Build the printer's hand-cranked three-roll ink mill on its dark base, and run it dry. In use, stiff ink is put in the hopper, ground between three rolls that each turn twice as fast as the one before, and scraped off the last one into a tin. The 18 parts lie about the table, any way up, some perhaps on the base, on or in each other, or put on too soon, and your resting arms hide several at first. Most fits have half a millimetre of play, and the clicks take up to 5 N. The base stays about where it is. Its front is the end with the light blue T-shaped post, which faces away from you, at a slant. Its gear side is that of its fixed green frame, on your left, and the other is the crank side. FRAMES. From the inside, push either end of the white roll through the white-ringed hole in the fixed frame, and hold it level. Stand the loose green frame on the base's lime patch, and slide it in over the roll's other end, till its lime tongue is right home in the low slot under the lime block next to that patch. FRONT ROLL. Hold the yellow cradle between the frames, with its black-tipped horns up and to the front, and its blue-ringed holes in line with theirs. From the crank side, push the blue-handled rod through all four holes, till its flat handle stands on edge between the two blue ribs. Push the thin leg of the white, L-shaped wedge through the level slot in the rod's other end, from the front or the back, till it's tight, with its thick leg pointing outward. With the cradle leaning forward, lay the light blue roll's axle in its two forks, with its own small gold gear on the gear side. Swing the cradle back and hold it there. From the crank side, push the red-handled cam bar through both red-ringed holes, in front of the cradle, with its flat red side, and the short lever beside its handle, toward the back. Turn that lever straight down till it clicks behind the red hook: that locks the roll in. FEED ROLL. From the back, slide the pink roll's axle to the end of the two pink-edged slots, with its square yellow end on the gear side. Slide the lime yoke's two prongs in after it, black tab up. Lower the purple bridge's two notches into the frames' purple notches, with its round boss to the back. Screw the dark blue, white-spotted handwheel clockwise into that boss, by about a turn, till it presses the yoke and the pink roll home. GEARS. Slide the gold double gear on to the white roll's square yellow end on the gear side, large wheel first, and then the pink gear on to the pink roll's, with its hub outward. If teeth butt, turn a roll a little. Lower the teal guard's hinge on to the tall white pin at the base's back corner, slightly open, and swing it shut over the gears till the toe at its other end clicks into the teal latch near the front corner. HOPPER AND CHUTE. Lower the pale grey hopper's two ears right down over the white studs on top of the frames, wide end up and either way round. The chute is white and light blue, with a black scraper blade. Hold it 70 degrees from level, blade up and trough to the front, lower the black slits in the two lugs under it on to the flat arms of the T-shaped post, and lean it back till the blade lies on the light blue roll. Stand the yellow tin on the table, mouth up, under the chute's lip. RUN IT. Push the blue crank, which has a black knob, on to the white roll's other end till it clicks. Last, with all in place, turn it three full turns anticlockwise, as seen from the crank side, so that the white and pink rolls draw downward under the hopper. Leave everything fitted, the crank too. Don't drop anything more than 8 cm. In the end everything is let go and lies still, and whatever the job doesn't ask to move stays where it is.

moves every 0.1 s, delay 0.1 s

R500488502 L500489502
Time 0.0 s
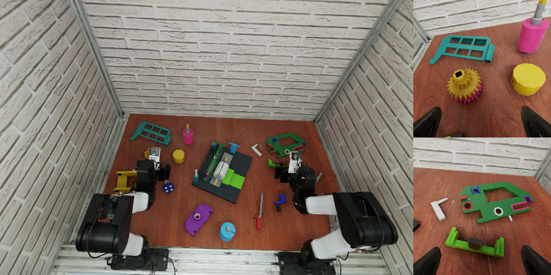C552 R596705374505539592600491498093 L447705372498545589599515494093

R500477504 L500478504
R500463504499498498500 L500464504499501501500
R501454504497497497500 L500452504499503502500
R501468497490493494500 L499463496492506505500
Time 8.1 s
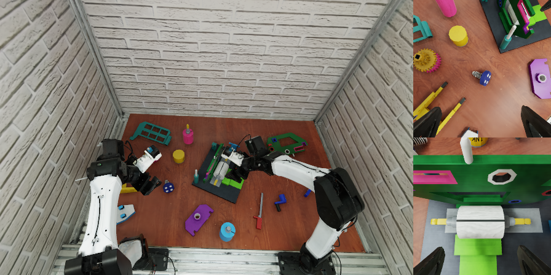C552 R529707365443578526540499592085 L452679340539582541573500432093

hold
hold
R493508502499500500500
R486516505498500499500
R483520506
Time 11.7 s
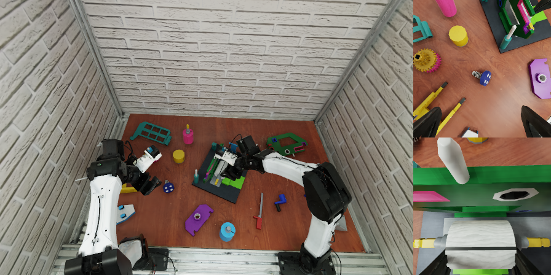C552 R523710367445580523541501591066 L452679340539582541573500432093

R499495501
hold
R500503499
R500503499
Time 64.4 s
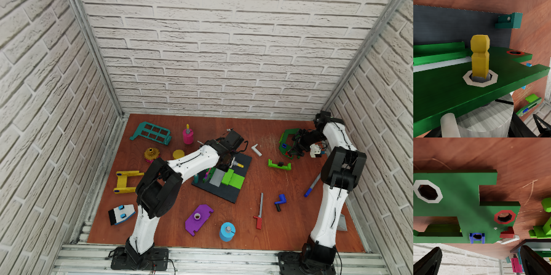C552 R610713403459588522455501411091 L526701373521587545536451579053

R502500498
R502498499
R501497500
R501497500
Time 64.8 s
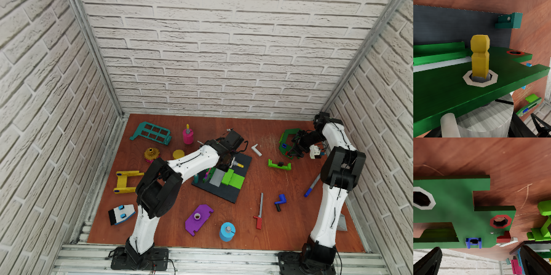C552 R610714402459589521454500411091 L526701373521587545536451579053

R501497501
R501497501
R500496501
R500497501
R500497501
R500497501
R500496501
R500496501
R495506503
R491517505502499501500
R490520506
R489518509503499501500
R490513510503500501500
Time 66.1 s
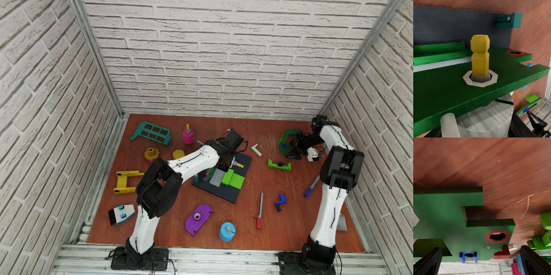C552 R609718401459589519454498411091 L526701373521587545536451579053

R492513509
R494512506
R495510504
R496509502
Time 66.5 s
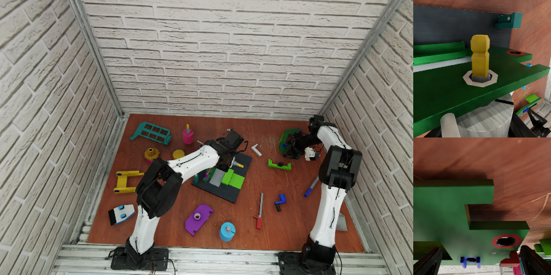C552 R607720403459589522454501411091 L526701373521587545536451579053

R496509501
R496509501
R496509501
R496509501
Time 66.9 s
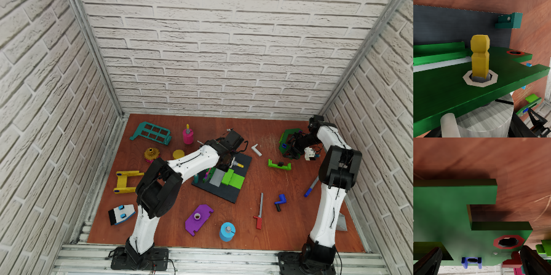C552 R607720404460589523454502411091 L526701373521587545536451579053

R497508500
R498505500
hold
R500499501501500500467
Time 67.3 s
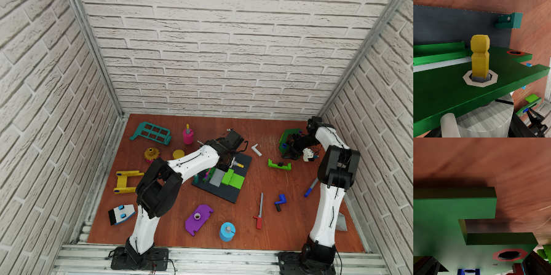C552 R606722403458588522454500411091 L526701373521587545536451579053

R500499501501500500467
R500499500501500500482
R500499500500500500489
R500499499500499500489
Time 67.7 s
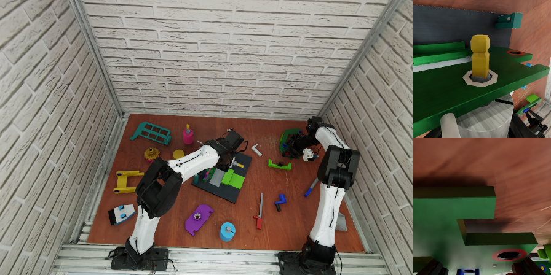C552 R606722404458588522454500411070 L526701373521587545536451579053

R500499499500500500489
R500495500
R500491500
R500481500
R500471500
R500472500
R501474503
R501479504503499499490
R501481504504499499490
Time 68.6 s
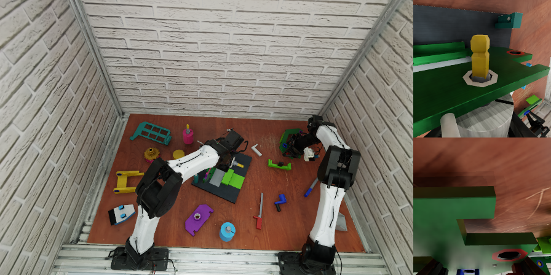C552 R605720402457588519454497411070 L526701373521587545536451579053

R502480506505499499490
R502481507505500499490
R502481507505500499490
R502483506504500499490
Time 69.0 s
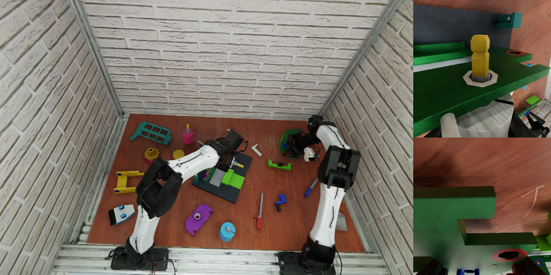C552 R605719402457588519454497411070 L526701373521587545536451579053

R501486504503500499490
R501489502
R501493501
R501498500
